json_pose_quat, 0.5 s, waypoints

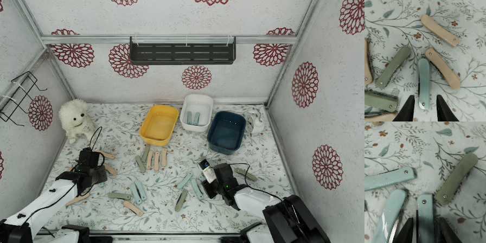R 253 -166 21, 52 38 -76, 60 -80 1, 37. L 266 308 69, 51 17 -84, 31 -95 -1, 28. Camera -130 -62 893, 64 0 -77, 0 -100 0
{"right": {"position": [0.253, -0.166, 0.021], "rotation": [0.105, -0.891, -0.296, -0.327], "gripper": 0.037}, "left": {"position": [0.266, 0.308, 0.069], "rotation": [0.048, -0.948, -0.148, -0.277], "gripper": 0.028}}

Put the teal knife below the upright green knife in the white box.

{"right": {"position": [0.247, -0.169, 0.014], "rotation": [0.105, -0.896, -0.289, -0.320], "gripper": 0.038}, "left": {"position": [0.266, 0.309, 0.069], "gripper": 0.027}}
